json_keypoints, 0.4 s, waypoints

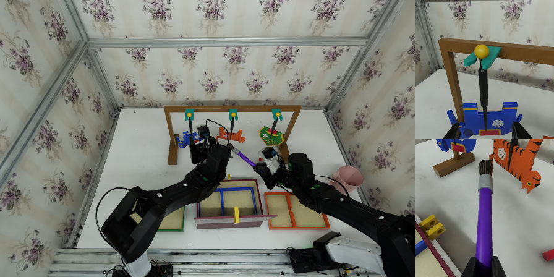R 309 -136 141, 68 57 -46, 64 -77 -2, 15. L 405 81 233, 96 26 -11, 26 -97 -2, 46. Camera -109 95 891, 61 -6 -79, -10 -99 0
{"right": {"points": [227.8, -205.0, 196.1, 298.3, -123.1, 141.2, 320.4, -149.8, 140.7]}, "left": {"points": [289.6, 50.4, 246.3, 413.2, 49.3, 232.2, 396.5, 112.8, 233.5]}}

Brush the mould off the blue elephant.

{"right": {"points": [247.5, -186.2, 199.7, 326.4, -104.3, 160.2, 339.9, -119.0, 161.8]}, "left": {"points": [289.7, 50.1, 246.2, 413.3, 48.9, 232.0, 396.5, 112.7, 233.3]}}
